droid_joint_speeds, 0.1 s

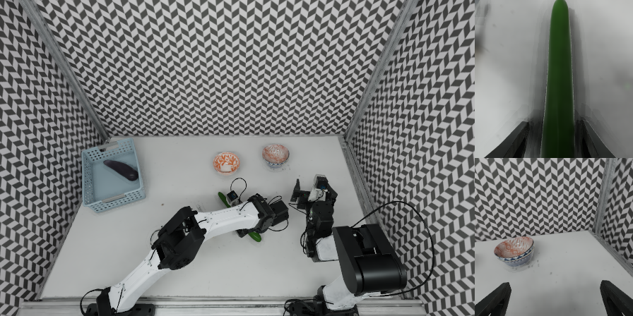R joints 4 89 15 69 12 3, 380 -313 142, 98 -14 -11, -14 -99 -2, 95. L joints -61 143 119 -70 -35 -101, 308 -60 17, 46 33 -83, 60 -80 2, 50. Camera -110 -52 895, 63 0 -78, -1 -100 -1

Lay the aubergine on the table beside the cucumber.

[0.00, 0.00, 0.00, 0.00, 0.00, 0.00, 0.00, 0.00, 0.01, -0.01, 0.01, 0.00, 0.00, 0.46]
